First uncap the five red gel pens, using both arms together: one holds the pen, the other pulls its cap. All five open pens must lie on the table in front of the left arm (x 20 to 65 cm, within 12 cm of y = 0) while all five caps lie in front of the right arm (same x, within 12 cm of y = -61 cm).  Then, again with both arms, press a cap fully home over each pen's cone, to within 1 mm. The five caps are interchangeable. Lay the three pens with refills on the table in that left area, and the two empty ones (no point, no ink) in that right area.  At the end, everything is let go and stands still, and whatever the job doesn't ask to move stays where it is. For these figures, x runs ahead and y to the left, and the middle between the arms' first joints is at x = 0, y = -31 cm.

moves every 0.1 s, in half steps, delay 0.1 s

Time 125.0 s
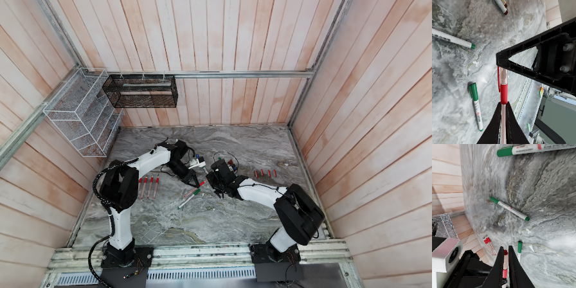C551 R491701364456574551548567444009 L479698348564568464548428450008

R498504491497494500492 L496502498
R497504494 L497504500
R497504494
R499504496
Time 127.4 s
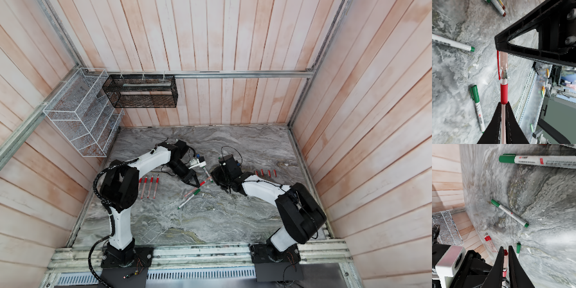C551 R495701367450573547549568446009 L480699349565567465545428447008

R541508527500526492492 L495500494493496504493
R541506530500526492492 L496500496494496503493
R541506530500528492492 L497500497496496504493
R542506532500528492492 L496500498497496503493
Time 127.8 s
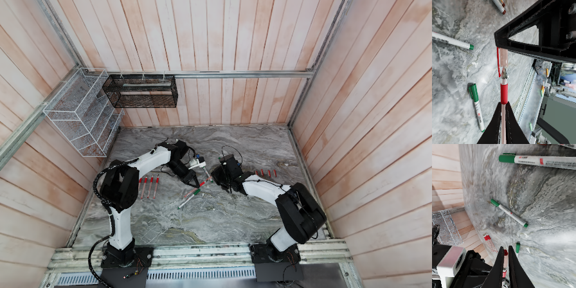C551 R495701367450573546550568446009 L479699348565567464546428448008

R540506529500526492492
R534504526502524493492
R524502521505520493492
R511490527510516499492 L506496486
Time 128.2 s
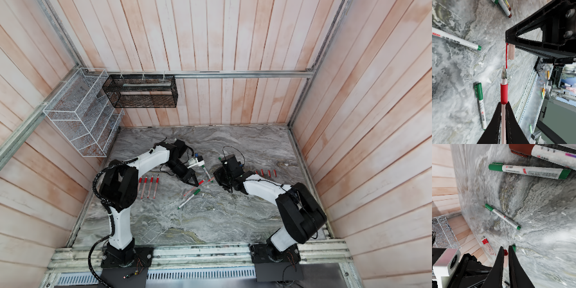C551 R499703367455577545549564440009 L478699351565569467549429449008

R507486529511512501492 L511496479496506498493
R502484523511506501492 L509496481496506498493
R496486520510502502492 L508496482496506498493
R494486514508500503492 L505496487
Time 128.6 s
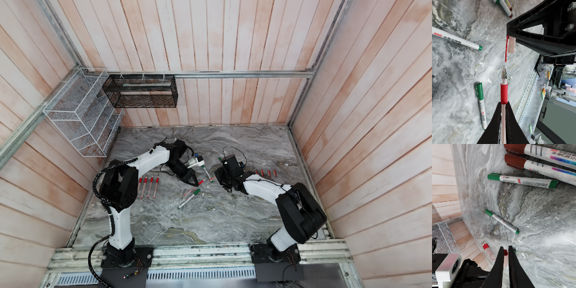C551 R501703369459577549547564439009 L478699350564569466549429449008

R494490511506500503492 L502496493
R494494505 L502496496
R496496501 L503496497
L503496500
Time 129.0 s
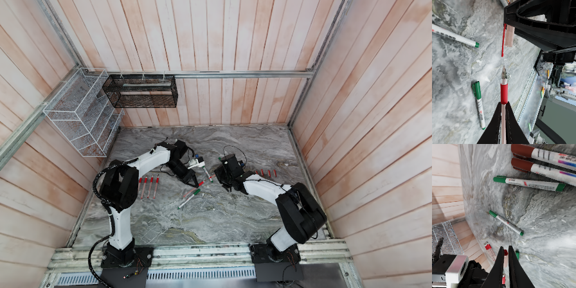C551 R500702370458575551545566440009 L478699349563569465549429449008

L503496500
L504496502
L504498502
hold
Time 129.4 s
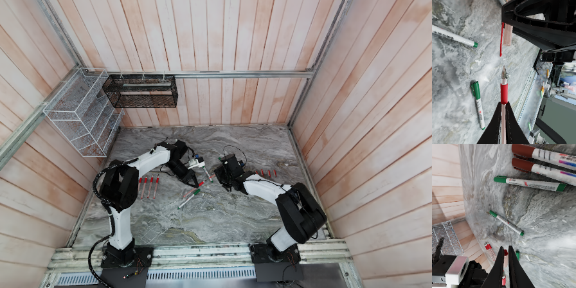C551 R500702370458575551545566441009 L478699349564568464548429449008

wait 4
R500502500497496503492
R499502501494492505492
R497502500494490505492
R499504499494490505492
